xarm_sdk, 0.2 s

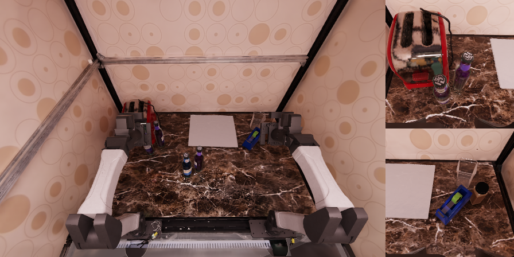R 341 -312 226, 74 -2 -67, -1 -100 2, 74. L 339 301 233, 76 -2 -65, 0 -100 2, 74. Camera -125 62 876, 64 -1 -77, -1 -100 0
right.set_servo_cartesian([340.6, -312.1, 225.8, 178.2, -47.6, 0.6])
right.set_gripper_position(845)
left.set_servo_cartesian([339.1, 300.6, 232.7, 177.8, -49.5, 1.5])
left.set_gripper_position(850)

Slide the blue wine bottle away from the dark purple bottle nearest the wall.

right.set_servo_cartesian([344.3, -301.5, 219.4, 178.2, -46.9, 0.4])
right.set_gripper_position(764)
left.set_servo_cartesian([331.4, 291.1, 231.2, 177.7, -49.7, -0.8])
